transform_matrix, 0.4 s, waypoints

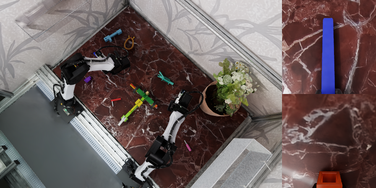R 453 -186 14, 23 10 -97, 40 -92 0, 21. L 328 347 15, 0 72 -70, 100 -1 0, 14. Camera 179 -152 1166, 15 15 -98, 71 -70 0
right matrix: 0.886 0.400 0.234 0.453 0.387 -0.916 0.103 -0.186 0.256 0.000 -0.967 0.014; gripper: 0.021
left matrix: 0.007 1.000 0.004 0.328 0.698 -0.008 0.716 0.347 0.716 -0.002 -0.699 0.015; gripper: 0.014

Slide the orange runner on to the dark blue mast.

right matrix: 0.885 0.401 0.239 0.454 0.387 -0.916 0.104 -0.186 0.260 0.000 -0.966 0.036; gripper: 0.000
left matrix: 0.037 0.999 -0.005 0.327 0.724 -0.023 0.689 0.344 0.689 -0.029 -0.724 0.048; gripper: 0.000
